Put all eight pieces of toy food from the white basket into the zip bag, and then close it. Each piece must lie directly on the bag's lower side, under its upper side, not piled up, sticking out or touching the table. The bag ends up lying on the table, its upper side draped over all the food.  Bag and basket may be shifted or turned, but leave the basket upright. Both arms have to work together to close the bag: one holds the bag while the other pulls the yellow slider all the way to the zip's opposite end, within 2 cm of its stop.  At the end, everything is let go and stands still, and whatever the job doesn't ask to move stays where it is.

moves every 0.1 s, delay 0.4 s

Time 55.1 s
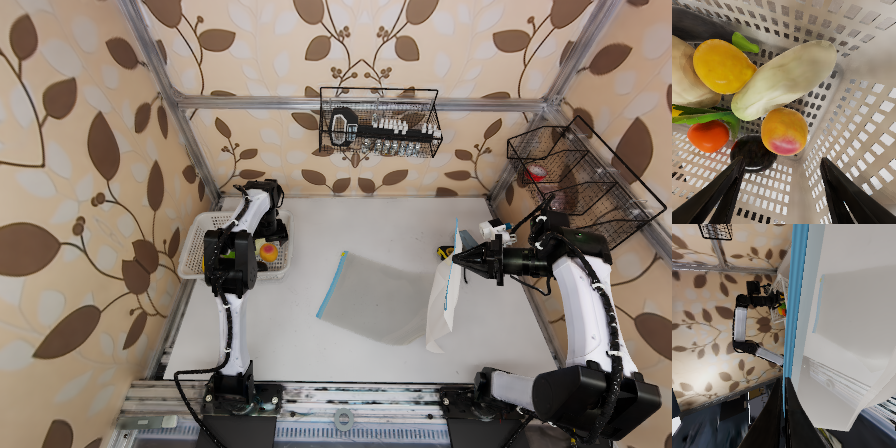C552 R564647338415541532538591484003 L440708385486599496595514528077

L500519509506500497500
L500517508505500497500
L501516506503500497500
L502512505502501497500
L502510504
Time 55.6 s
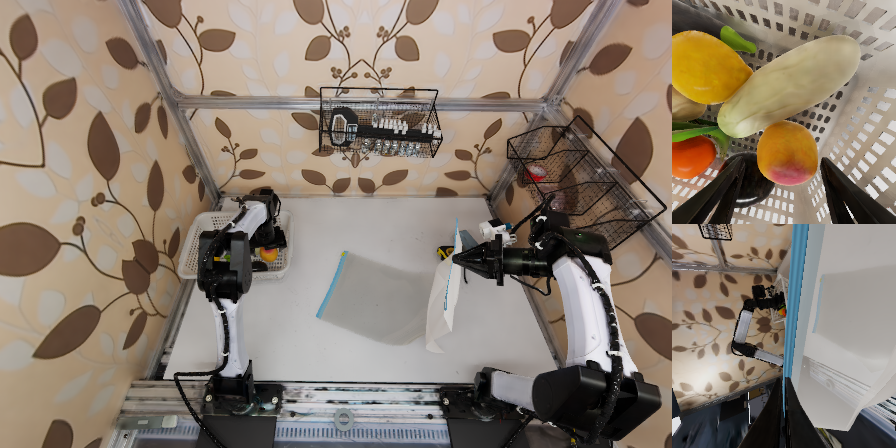C552 R564647338415541532538591484003 L439715389488599507595510529077

L502509501500501498495
L502508499499500498495
L502507498499500498494
L502507497499500498494
L502507498499500498494
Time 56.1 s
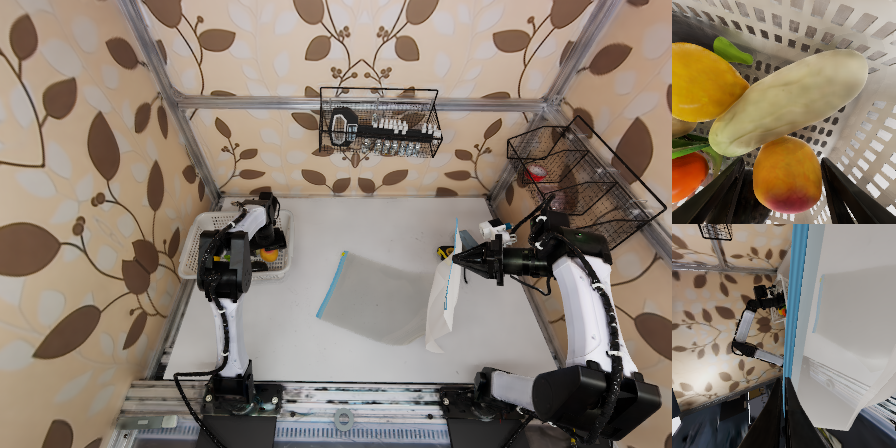C552 R564647338415541532538591484003 L439718391488599510595509529075

L502505498499500498494
L502503499499500498494
L501501499500500499494
L500501499500500499494
L500501499500500500494
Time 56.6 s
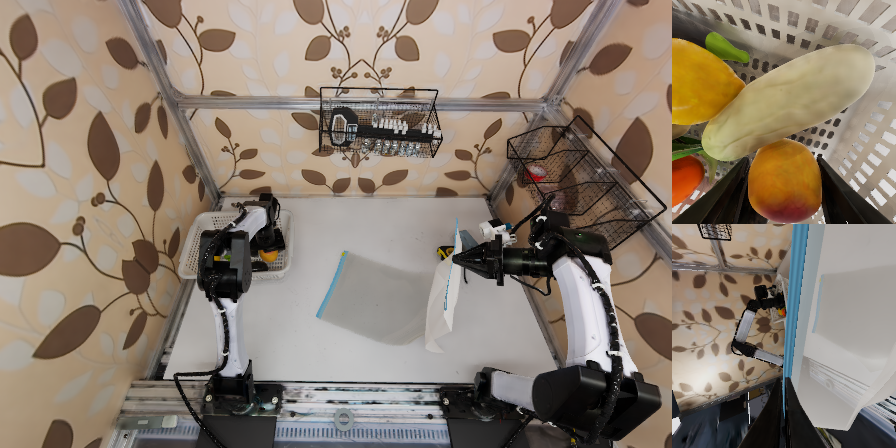C552 R564647338415541532538591484003 L439720391489599510595508529064

L500500499500500500495
L500499500500500500507
L501483499
L503466498
L506444497502501500500
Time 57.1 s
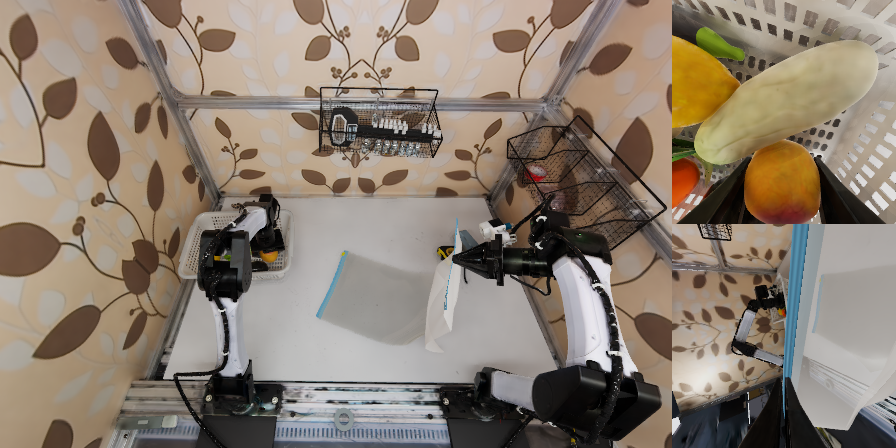C552 R564647338415541532538591484003 L439720391490599510595507529060

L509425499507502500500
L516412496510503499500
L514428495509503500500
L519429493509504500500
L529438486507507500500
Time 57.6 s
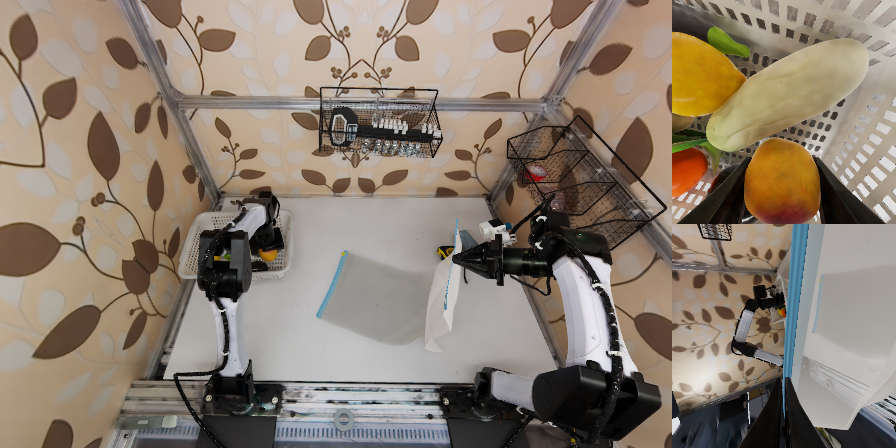C552 R564647338415541532538591484003 L439714390490599508595507529060

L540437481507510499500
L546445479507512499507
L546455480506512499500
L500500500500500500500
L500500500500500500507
